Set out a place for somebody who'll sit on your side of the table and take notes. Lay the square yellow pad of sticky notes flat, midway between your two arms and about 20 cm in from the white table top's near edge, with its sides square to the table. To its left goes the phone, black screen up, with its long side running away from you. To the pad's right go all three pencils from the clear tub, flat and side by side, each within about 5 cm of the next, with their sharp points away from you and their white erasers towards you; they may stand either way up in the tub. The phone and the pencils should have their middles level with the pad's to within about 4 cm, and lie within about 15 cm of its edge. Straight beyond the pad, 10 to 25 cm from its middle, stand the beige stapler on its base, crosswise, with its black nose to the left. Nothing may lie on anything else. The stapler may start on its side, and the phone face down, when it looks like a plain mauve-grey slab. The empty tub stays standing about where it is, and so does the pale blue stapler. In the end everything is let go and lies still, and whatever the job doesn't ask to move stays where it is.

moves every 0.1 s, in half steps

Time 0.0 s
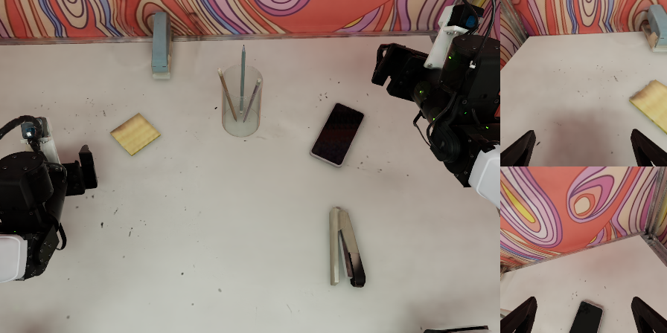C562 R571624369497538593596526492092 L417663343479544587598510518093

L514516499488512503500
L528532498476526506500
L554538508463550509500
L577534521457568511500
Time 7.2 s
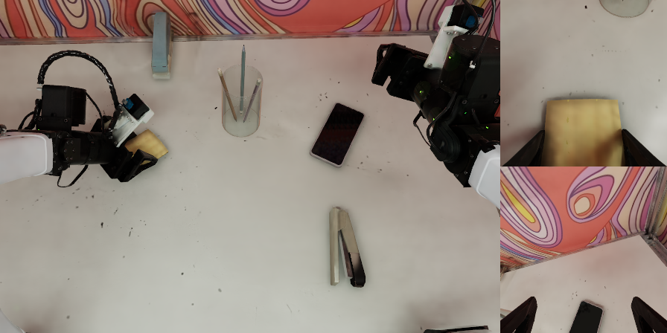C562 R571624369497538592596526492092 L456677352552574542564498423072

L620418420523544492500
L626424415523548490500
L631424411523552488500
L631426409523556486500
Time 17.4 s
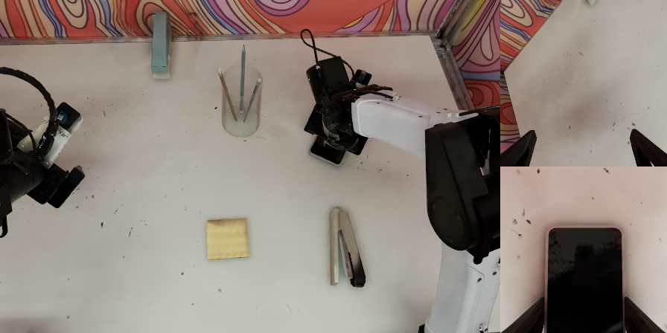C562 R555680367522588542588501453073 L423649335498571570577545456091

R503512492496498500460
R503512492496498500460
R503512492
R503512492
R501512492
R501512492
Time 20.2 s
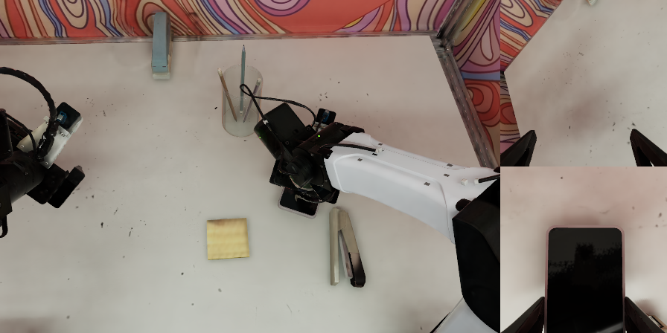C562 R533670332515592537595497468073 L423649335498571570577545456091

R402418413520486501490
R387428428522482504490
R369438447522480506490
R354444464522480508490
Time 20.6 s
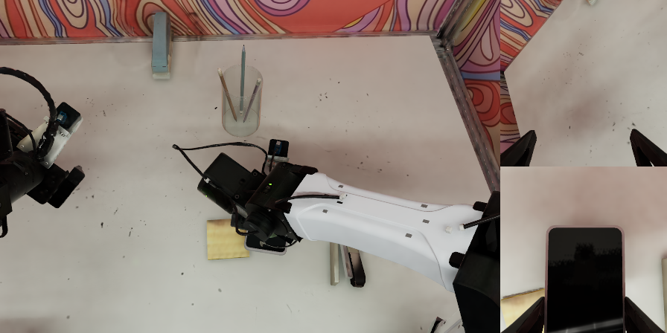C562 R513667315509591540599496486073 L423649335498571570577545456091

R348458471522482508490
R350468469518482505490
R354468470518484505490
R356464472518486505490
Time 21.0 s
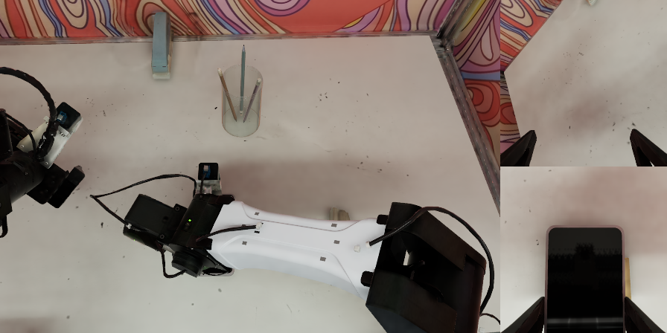C562 R489671306503591541600496502073 L423649335498571570577545456091

R367464481519492509490
R377466487519496513490
R400472503521500519490
R413474514520502523490
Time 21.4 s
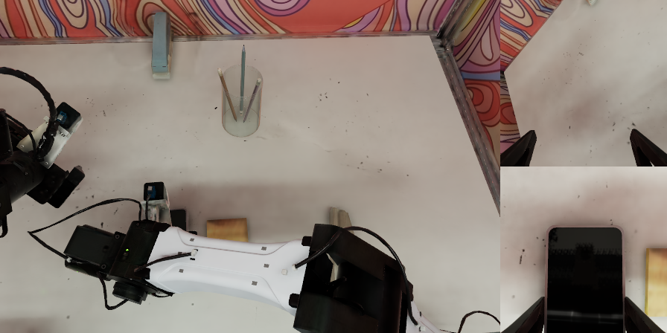C562 R470676300498591542600498509073 L423649335498571570577545456091

R448482520521506519490
R470486522519506513490
R479480521517506513490
R487484517513506509490
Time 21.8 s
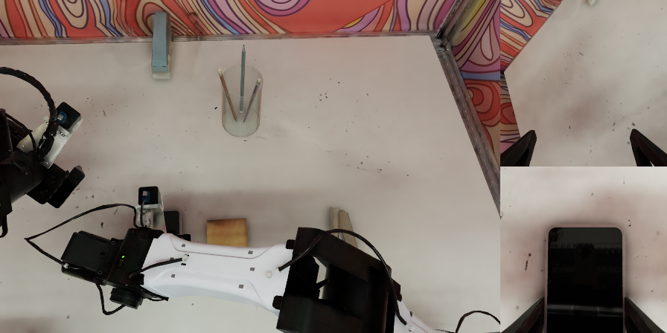C562 R467679301495589545600501509073 L423649335498571570577545456091

R491486513512506507490
R493488510510506505490
R495490508508506505490
R495492508508506505490
R502494506506504502490
R506496504504504498490
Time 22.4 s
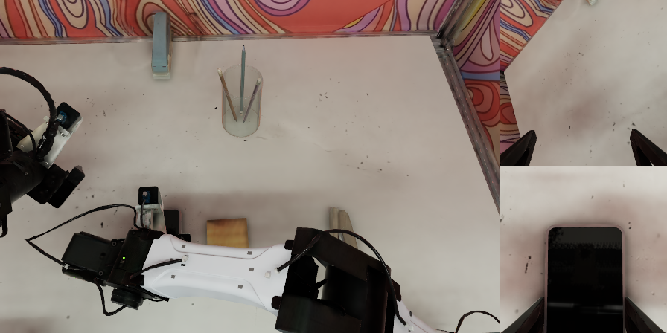C562 R467680302495589546600501509073 L423649335498571570577545456091

R506496504504504498520
R506496504504504498520
R506496504504504498518
R506494504
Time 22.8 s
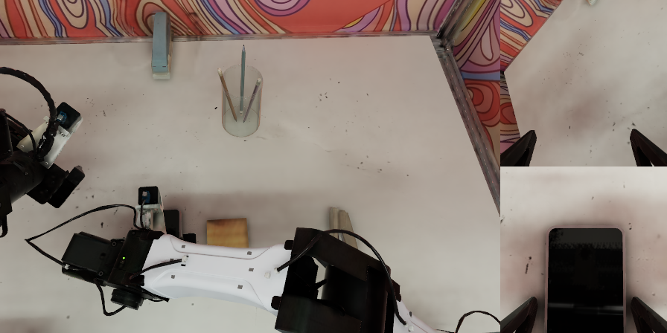C562 R467680302495588547600501509091 L423649335498571570577545456091

R506494504
R504494504
R504494502
R502494502
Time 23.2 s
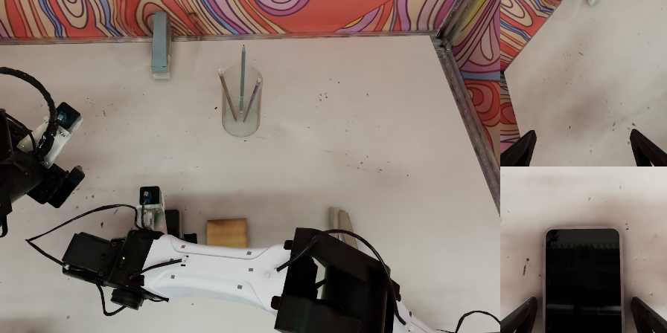C562 R468680302496588547600501507092 L423649335498571570577545456091

R500494502
R500496502
R498496502
R498496500
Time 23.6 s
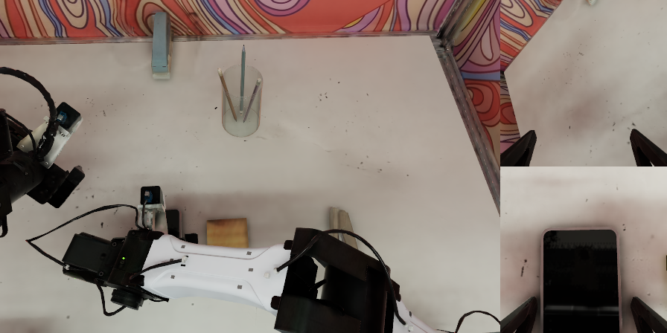C562 R468680303497588548600500507092 L423649335498571570577545456091

R496496500
R496496500
R496496500
R496496500
R496496500
R496496500
R494496500
R494496500
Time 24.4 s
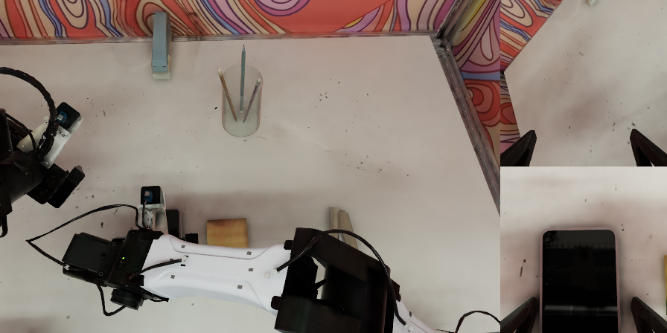C562 R468679303497588548600500507092 L423649335498571570577545456091

R494490500500498504500
R494486500500500506500
R492470501501498510500
R490452501501498514500
R498434504501494514500
R506416504499492518500
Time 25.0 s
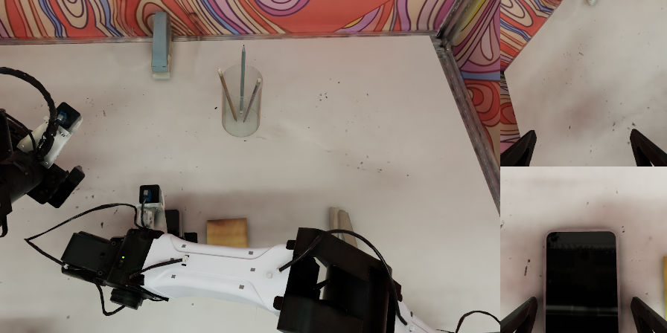C562 R468677303496588548600501508092 L423649335498571570577545456091

R536412506493486514500
R562422508485482509500
R601448513478480498494
R629470517470478492494
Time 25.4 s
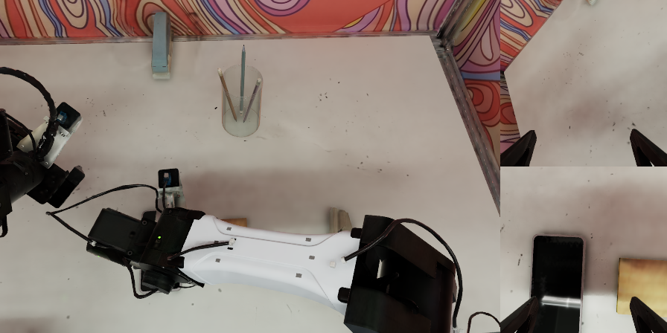C562 R480668304493590542599501514088 L423649335498571570577545456091

R646484512467478490493
R652488507465480492500
R652486503462484497494
R652486499462486501500
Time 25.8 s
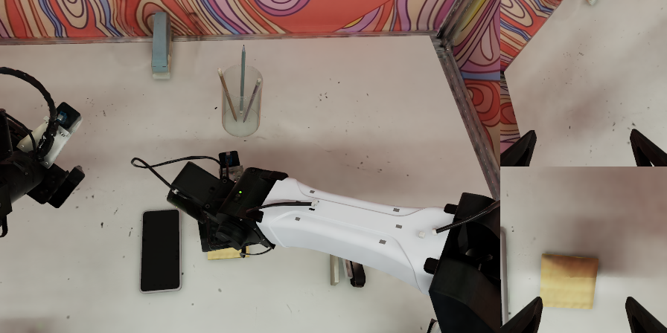C562 R506668309499596527598496517080 L423649335498571570577545456091

R648488498464492505494
R645490496465496510500
R635492495467502516495
R627492497471506520500
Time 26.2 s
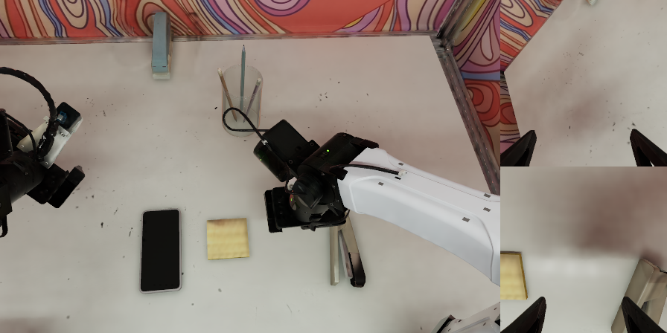C562 R528667313499599513599499512074 L423649335498571570577545456091

R603490495477510520500
R583490494483510521500
R555490494491508517500
R536490495497506516500
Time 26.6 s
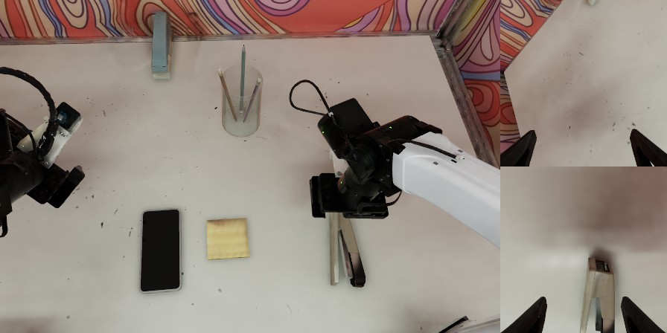C562 R547667316495600504600505501073 L423649335498571570577545456091

R515490491499502512500
R503490488499500512500
R495492488499498510500
R495492488499498510500
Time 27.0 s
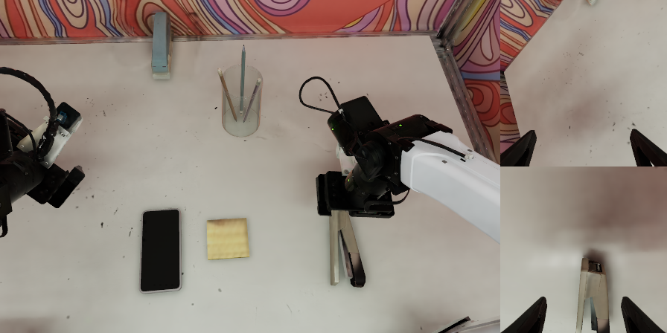C562 R548666316494600504600506500073 L423649335498571570577545456091

R497492488499498510500
R495492488499498510500
R497492490501500508500
R498496494
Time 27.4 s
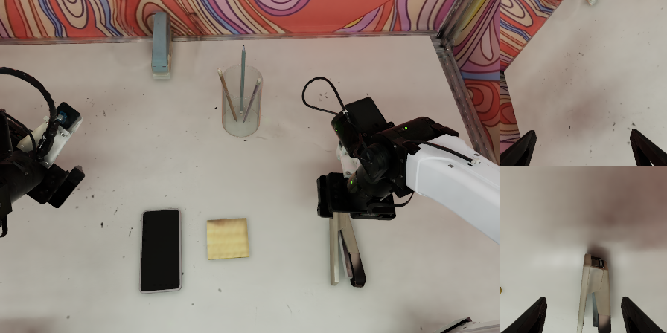C562 R548665315491600503600509500073 L423649335498571570577545456091

R498498496
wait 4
R502506500498500498500
R504512498496500496500
R509526493490500493500
R511542487483500491500
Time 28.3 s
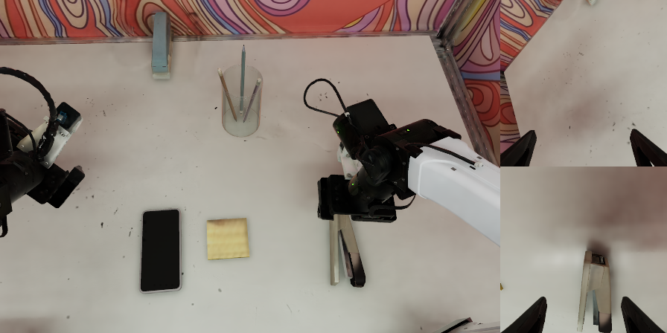C562 R548666314490599502600510500073 L423649335498571570577545456091

R515558479475500486500
R518568475471500484500
R516564473473498484500
R516556475475498486500
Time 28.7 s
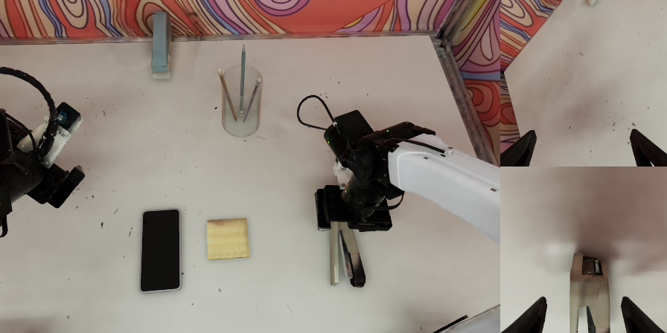C562 R550675311496599490600504499073 L423649335498571570577545456091

R511542481481498489500
R509532487485500491500
R507522492490500493500
R504516496492500495500
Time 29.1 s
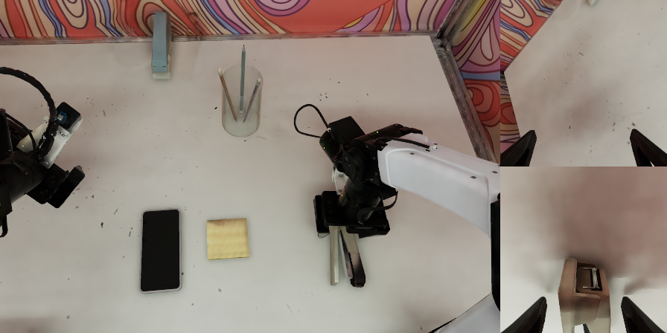C562 R550678309498599484600502499073 L423649335498571570577545456091

R504514498494500496500
R504512498494500496500
R504512498494500496500
R504512498494500496500
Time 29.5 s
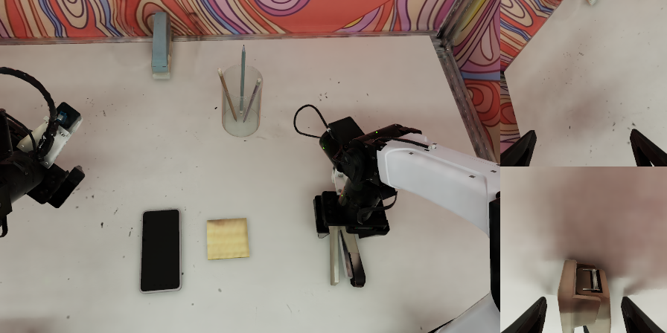C562 R550679309498599484600501499073 L423649335498571570577545456091

R504510498496500496500
R504508498
hold
hold
hold
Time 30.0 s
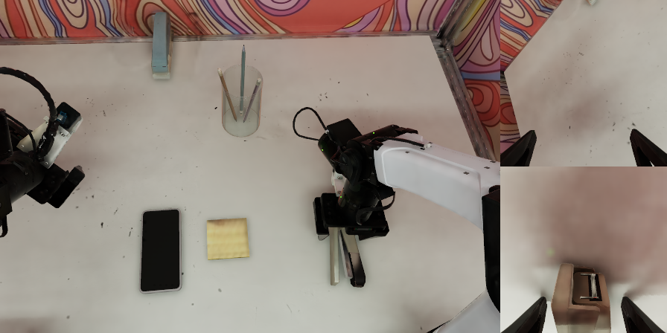C562 R551680309500598482600500499073 L423649335498571570577545456091

hold
hold
hold
hold
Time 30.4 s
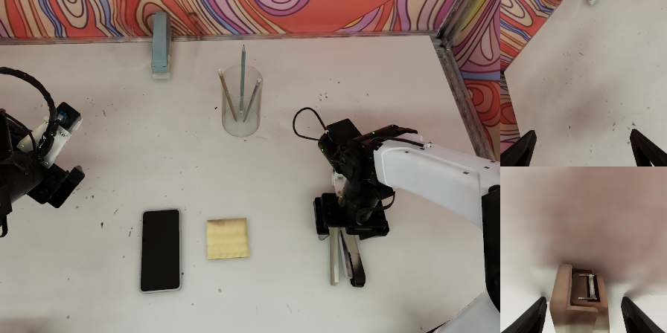C562 R551680309500598482600500499073 L423649335498571570577545456091

R500500500500500500460
R500500500498500500460
R498500500498500500460
R500500500500500500461
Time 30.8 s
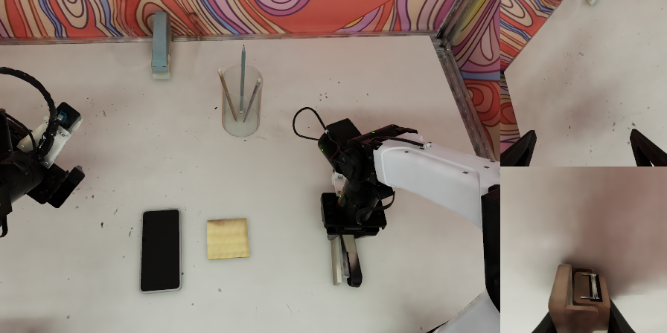C562 R551680309500598482600500499038 L423649335498571570577545456091

R500500500500500500463
R500500500500500500463
R500500500500500500463
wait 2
R498492502502500502490
R498486506506500504490
R489468511511506509490 L510500495497508508500
R481452517517512515490 L521498489495516514500
R460432523514532525490 L547490481494534528500
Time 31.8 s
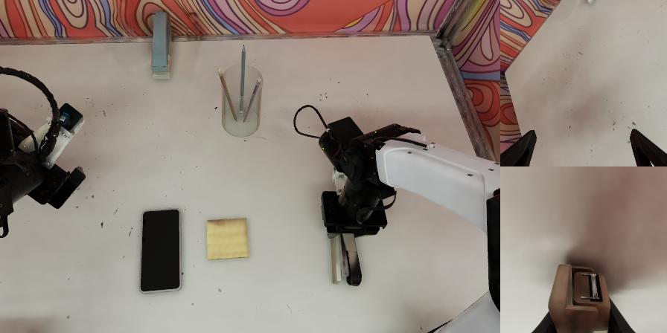C562 R550678310498599485600501497038 L425650335498572569575547453091

R444422528510550533490 L572480475495548538500
R424424531489576539490 L604460473501566548500
R410430528471592544490 L620448472506576555500
R400440525451602545490 L630442473510582559490
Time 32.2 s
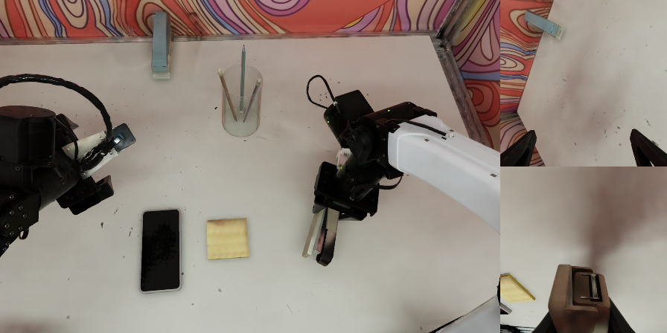C562 R540668317477597488592517464038 L444643332508571570543561433089

R396452521435606544490 L632442473514582561490
R395456517421604541490 L632442475518578561486
R393450517413602538490 L636442477522576560492
R392442523409596536490 L635460483528570556488
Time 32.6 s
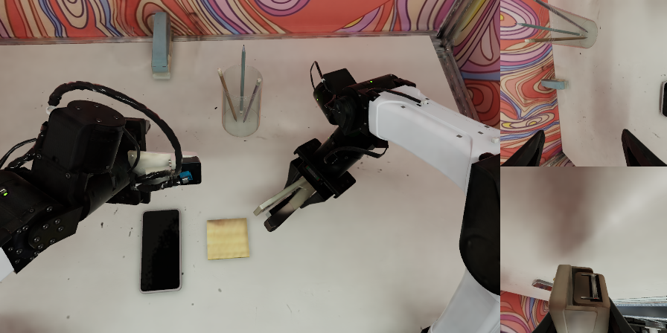C562 R526665323453585475560510420038 L470632328522566572494575434073

R394440523405590533490 L637472488532564552491
R406446520414574528490 L633500489535556547487
R419452516422560525490 L633516493537552541491
R439460510442538520490 L609536494532542534494
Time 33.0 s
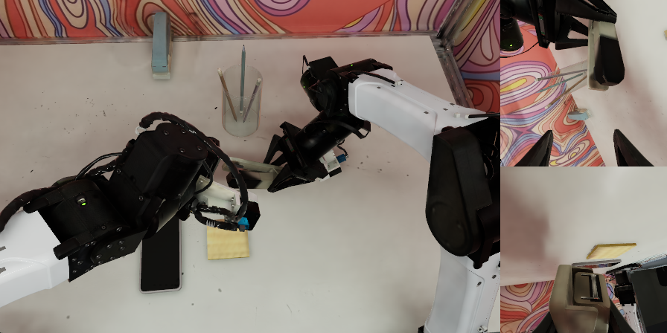C562 R514662329435569468528483406038 L493634324532562572458577452058

R456466505461524515490 L587552492524534530500
R472474496475514510490 L553556488514522525500
R483478491483508507490 L533558484504516522500
R487480489487504507490 L513538487503510514500
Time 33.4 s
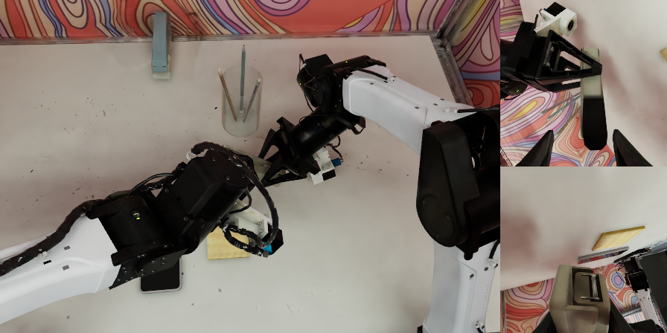C562 R512661330431565467521474406038 L503642323534561571444574463057

R487480489489502507490 L505522492501506510500
R487480489491502507490 L498514494502504506500
R487480491491502507490 L498512494502502506500
R487480491491500507490 L498514494
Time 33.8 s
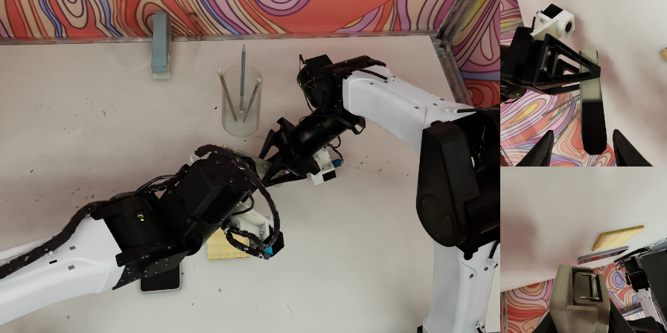C562 R512661330431564466521473406038 L504643323534561571443574464057

R487480491491500507490 L498514494
R487482491493500508490 L496514494
R491488491496500506490 L496512496
R494494494 L498508498
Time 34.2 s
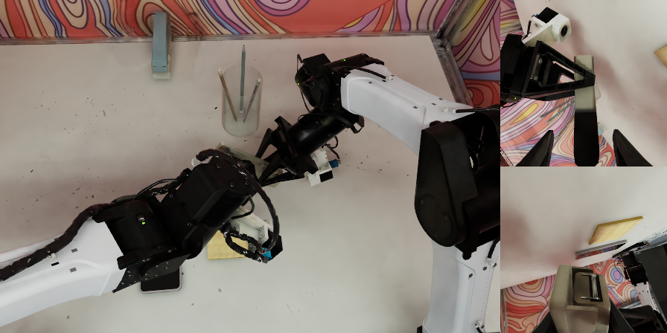C562 R510659329429561465521471407038 L503644322533562571441573465057

R498496496
hold
hold
hold
L505498508502496496500
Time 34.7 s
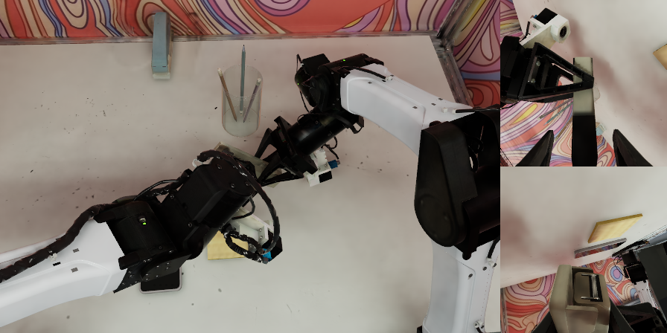C562 R510659329429561464521470407038 L503644322533562571441572465057

L513496519505490492500
L520500529507488492500
L526498536509486489500
L523498544509488491500
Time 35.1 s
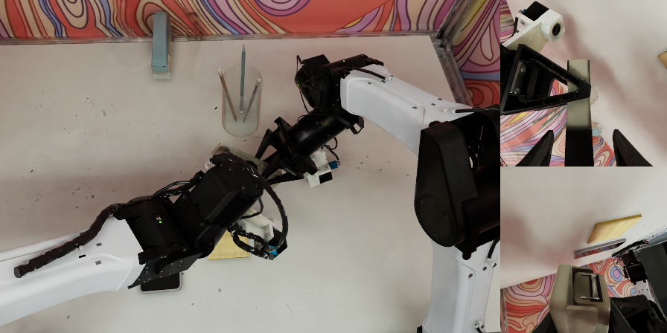C562 R510659329429561464521470407038 L505649324530562573441572464057

L521496550507488490500
L515492543505492492500
L512492533503496492500
L504486526502496494500
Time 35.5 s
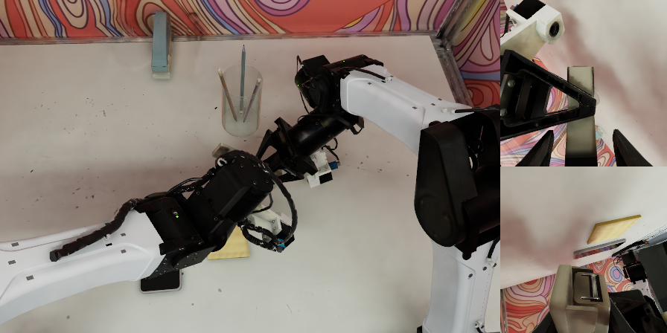C562 R510659329429561464521470407038 L507652328528561574441572463057

L504484522502498494500
L507490509502500496500
L506494500500502498500
L506494500
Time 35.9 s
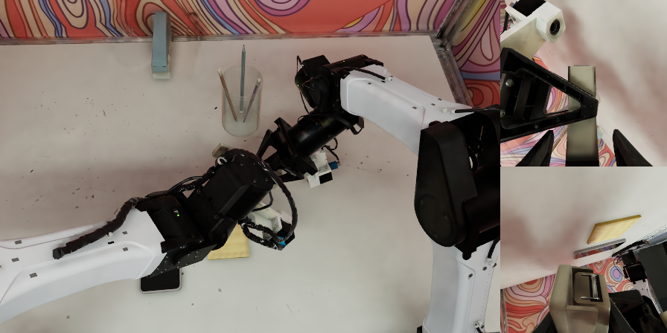C562 R510659329429561464521470407038 L507652329528560575442572463057

L502496502
L500496502500500500460
L500496502500500500460
L500496504500500498463
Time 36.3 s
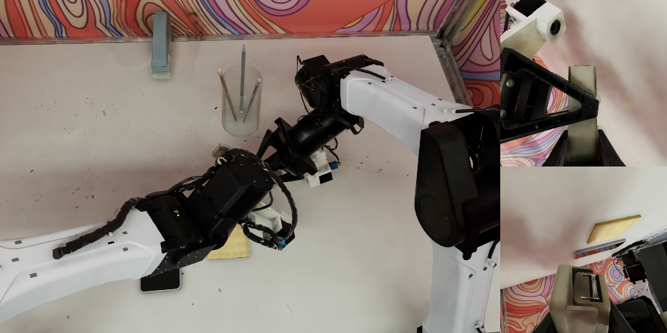C562 R510659329429561464521470407038 L508652329528560575442573464026

L500496502500500500475
L500496502500500500475
L500496502500502500475
R500500502500500500527
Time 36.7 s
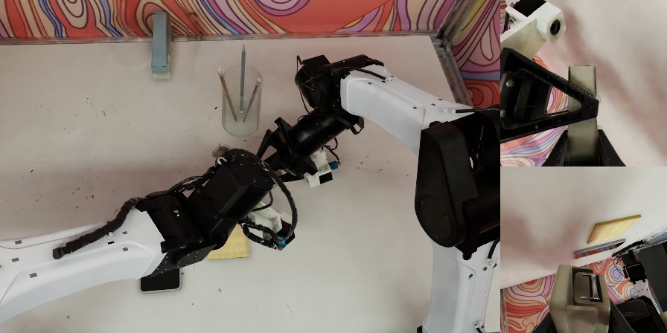C562 R510659329429561464521470407040 L508652329528560575442573464026

R500500502500500500527
R500500502500500500523 L504496498
L504494500
L504494502
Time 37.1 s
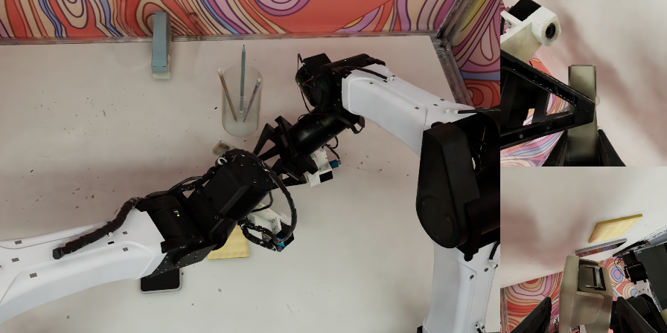C562 R510659329429561465521471407064 L508652328528561574440572464026

L504494502
R506498500 L504494502
R512494501496504500500 L502494502
R528486508498506498500 L496504498492498493490
R539476517502508498500 L488512493483498489490
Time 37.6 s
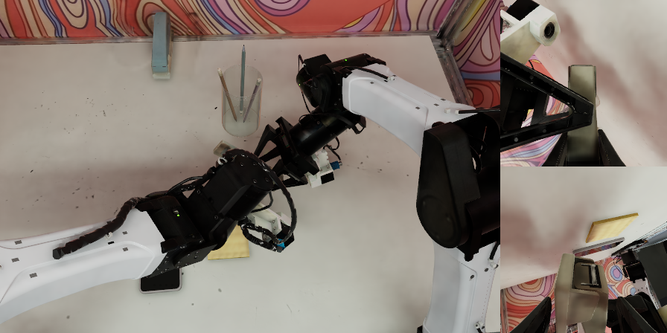C562 R511658329429561464520469407064 L508653328529562573441572463026

R564468527521506493500 L479526486463494483490
R584464536537502489500 L467536482445490482490
R610466540564490478500 L461540481420480472490
R628478537578480467500 L463536479402470463490
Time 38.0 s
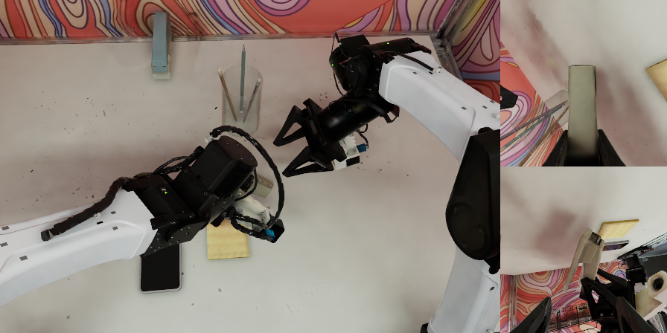C562 R523650334430568479518488402064 L502657329531576557450565442026

R646488532590470452500 L473528490391460454490
R656494533599462439500 L477534490383456450490
R664490537599458427500 L482532493383454448490
R669486542596456418500 L486522495386452444490
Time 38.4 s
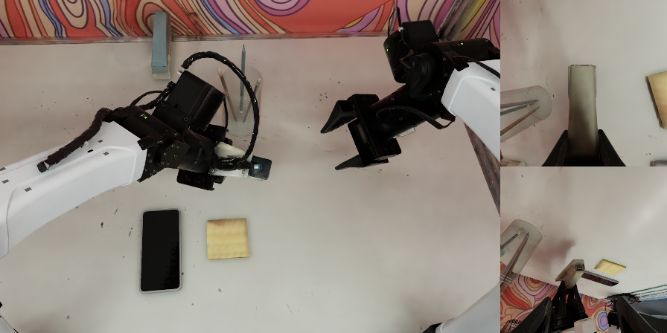C562 R541645335447585502532522408064 L498659336540586531478542412026

R675480548588458410500 L494522502403458449490
R677478548581462403500 L497522508419464452490
R658478541562470410500 L503534508443476462490
R638478534550478419500 L507542511462484469490
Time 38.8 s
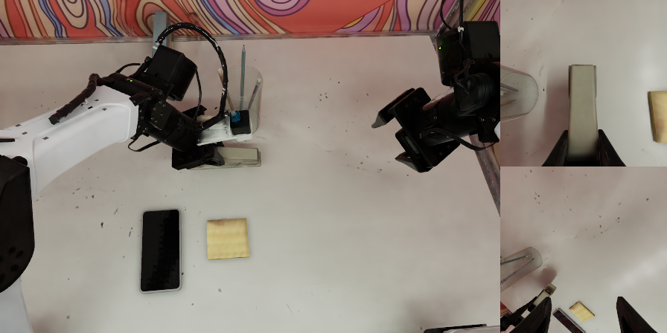C562 R566639337481593533562537431064 L494664343555583509506507400026

R602486527534488440500 L508544497475492480490
R577496519521496457500 L509544489483496487490
R547502515512498475500 L505538482487498491490
R531506514507500484500 L502538478484500495490
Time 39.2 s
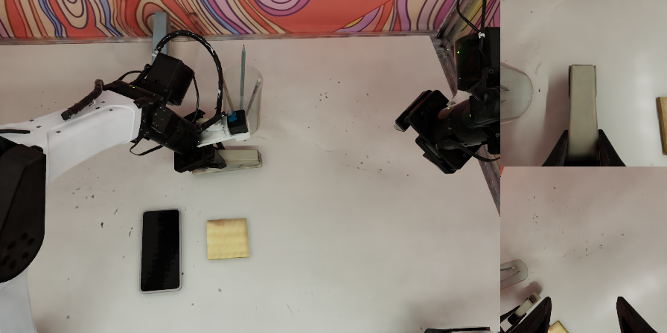C562 R574638337494592539572532438064 L495669344559580507508503400026

R523506514507502488500 L500534478484500495490
R521502515507504490500 L500530478484500495490
R521500517509504491500 L500526478486500495490
R521500519509504491500 L498526476484500497490
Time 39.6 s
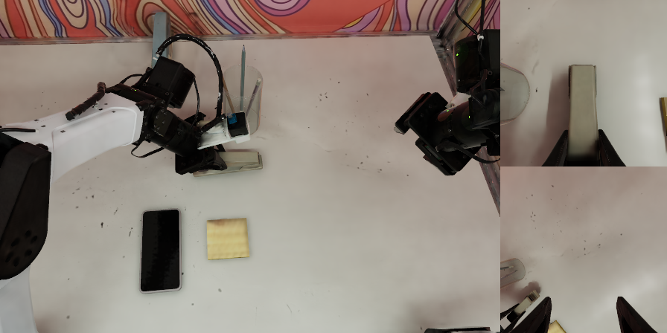C562 R574638337494592539572531438064 L495670345559580507508502400026

R521500519509504491500 L499526480490502501490
R521500519509504491500 L499526482496504506490
R519498517507504492500 L499526482496504506540
R513498513504504494500 L497526484496502506540
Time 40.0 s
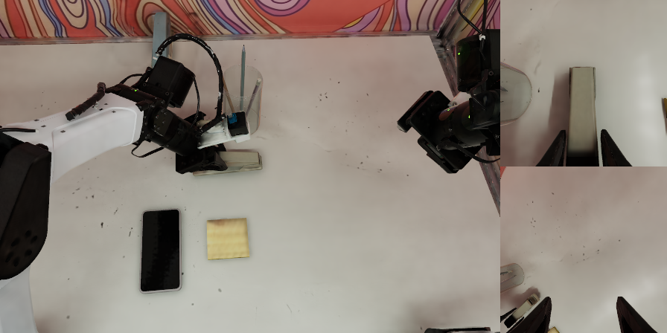C562 R575638338497591541572530438064 L495670345559580508509504400033

R507500509 L495526482494502506532
R502500504 L494528477492502505500
L494528476490502505500
L494528474490502505500
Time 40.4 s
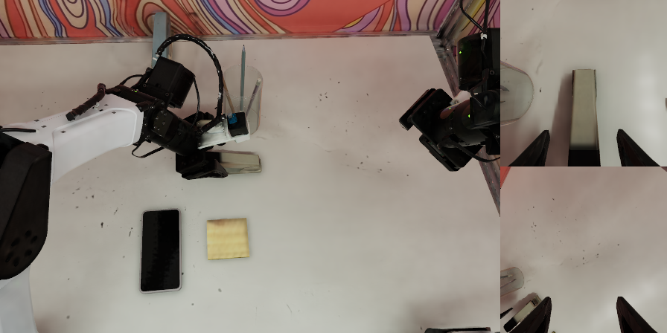C562 R577638339499591542572530438064 L495671345559580509509505400065

L496524478490502503500
L497518482492502503500
L497512488494502502500
L499508492
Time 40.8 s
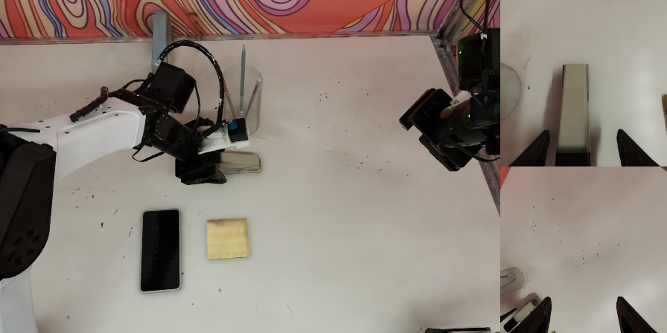C562 R577638339499591542572530438064 L495673343558581506508502400065

L498504496
hold
hold
hold
